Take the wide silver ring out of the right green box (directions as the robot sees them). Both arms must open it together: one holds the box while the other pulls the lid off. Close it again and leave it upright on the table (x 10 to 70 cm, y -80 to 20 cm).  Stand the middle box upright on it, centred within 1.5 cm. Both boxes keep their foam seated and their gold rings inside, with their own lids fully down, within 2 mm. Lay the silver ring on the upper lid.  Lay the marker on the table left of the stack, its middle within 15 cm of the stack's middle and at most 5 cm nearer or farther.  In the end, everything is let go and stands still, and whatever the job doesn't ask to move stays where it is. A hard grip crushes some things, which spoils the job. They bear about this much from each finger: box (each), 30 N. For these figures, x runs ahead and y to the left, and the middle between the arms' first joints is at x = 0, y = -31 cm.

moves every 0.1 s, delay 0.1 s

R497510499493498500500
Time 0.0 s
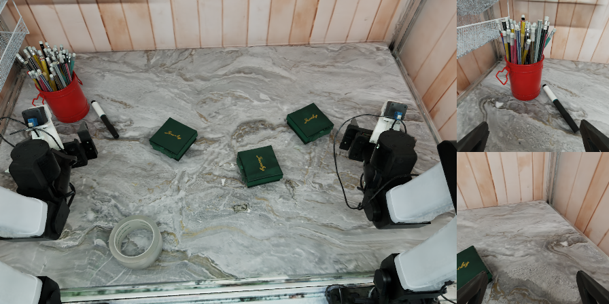C556 R582658375526521594596498474093 L408655366475520595597499526094

R494521497485497500500
R487521498476492499500
R482516500470489498500
R474510504464484498500
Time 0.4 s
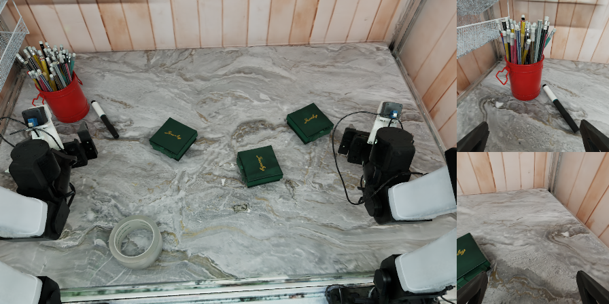C556 R581661375523534591597493478093 L408655366475520595597499526094

R469514502457481497500
R467519498452479497500
R467521492450479497500
R468522489448479496500
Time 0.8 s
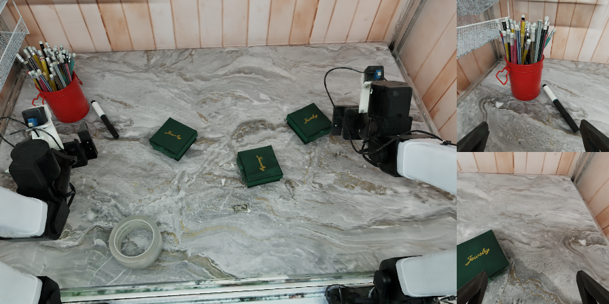C556 R573657381511557581599486496093 L408655366475520595597499526094

R468521487447479496500
R469518486448479496500
R470515484449479497500
R470518485451479497500
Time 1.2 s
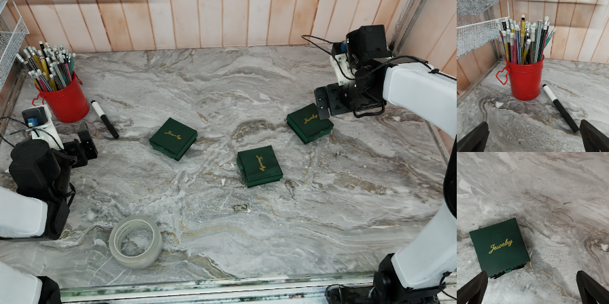C556 R562658386502588548596485524093 L408655366475520595597499526094

R471520487453479497500
R474524490460482497500
R478524490467485498500
R487519484476490498500
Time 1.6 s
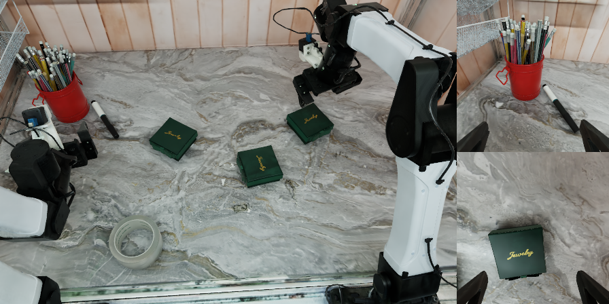C556 R554662392500598520590492543093 L408655366475520595597499526094

R493512483483493499500
R497506480488496500500
R498502485492497500500
R498503487493498500500
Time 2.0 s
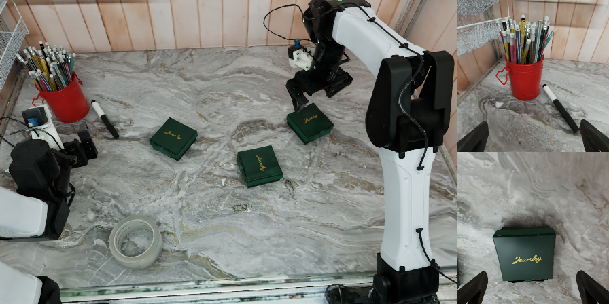C556 R552665390500600509587495548093 L408655366475520595597499526094

R498503488494498500500
R498503489494498500500
R497503490494498500500
R497503491495499500500
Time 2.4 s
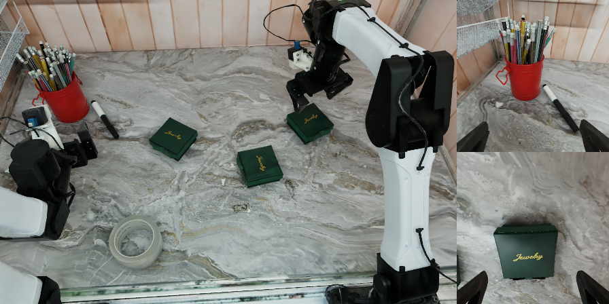C556 R552665389500600506587497549093 L408655366475520595597499526094

R498503494496499500500
R498503496
R499502498
hold
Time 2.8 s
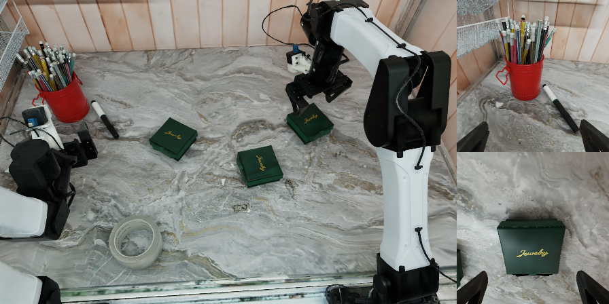C556 R552666387501600503587498550093 L408655366475520595597499526094

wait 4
R502501501
R503503501502499501500
R504510499
R506518497502498500500
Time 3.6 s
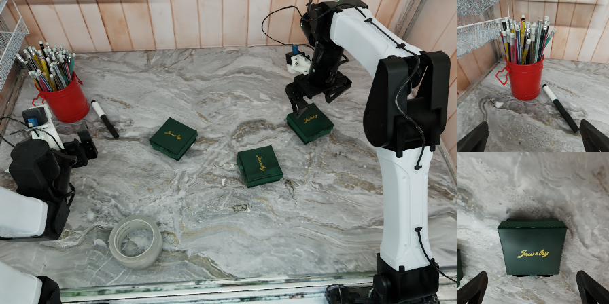C556 R551667387500600502586499551093 L408655366475520595597499526094

R506520496502499500500
R505517500503499500500
R503505505505500501500
R503500506505500501500
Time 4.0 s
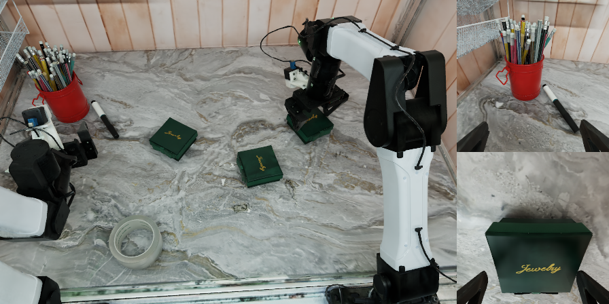C556 R552675383501600499585500553093 L408655366475520595597499526094

R503500505504500501500
R503500505504501501500
R503500504504501501500
R503500504504501501500
R502500504503500501500
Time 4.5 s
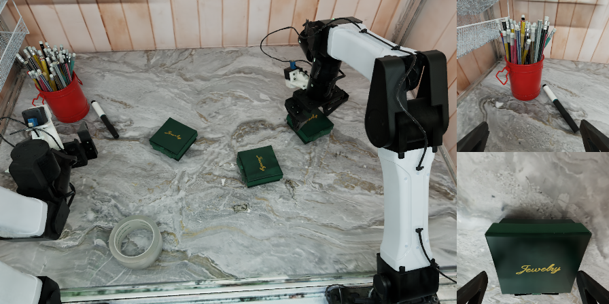C556 R552675384501600500585499553093 L408655366475520595597499526094

R501500504
R501500503
R501500503
hold
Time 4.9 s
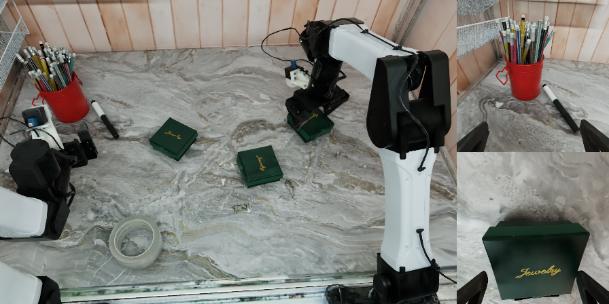C556 R552675384500600502585499553093 L408655366475520595597499526094

hold
hold
R499499498
R499499498
